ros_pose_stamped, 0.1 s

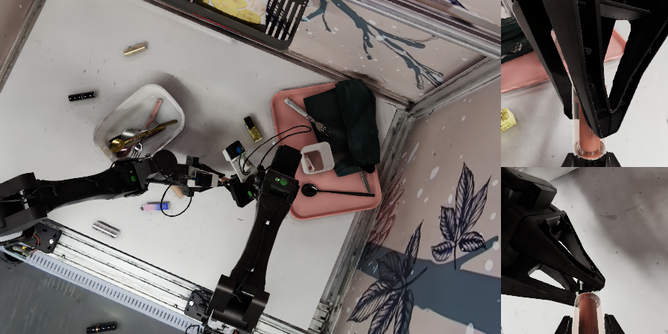R 348 -189 121, -10 63 -77, 75 -46 -47, 21. L 343 -155 89, 28 -86 -43, -96 -26 -11, 20. Camera 321 -254 1115, 8 4 -100, 39 -92 0
right_pose: {position: {x: 0.3477, y: -0.1887, z: 0.1214}, orientation: {x: -0.848, y: -0.408, z: -0.097, w: 0.324}}
right_gripper: {position: 0.0209}
left_pose: {position: {x: 0.3428, y: -0.1546, z: 0.0888}, orientation: {x: 0.652, y: -0.539, z: 0.450, w: 0.287}}
left_gripper: {position: 0.0203}

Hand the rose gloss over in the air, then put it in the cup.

right_pose: {position: {x: 0.3489, y: -0.1892, z: 0.1243}, orientation: {x: -0.848, y: -0.410, z: -0.101, w: 0.320}}
right_gripper: {position: 0.0000}
left_pose: {position: {x: 0.3428, y: -0.1546, z: 0.0888}, orientation: {x: 0.652, y: -0.538, z: 0.450, w: 0.287}}
left_gripper: {position: 0.0000}
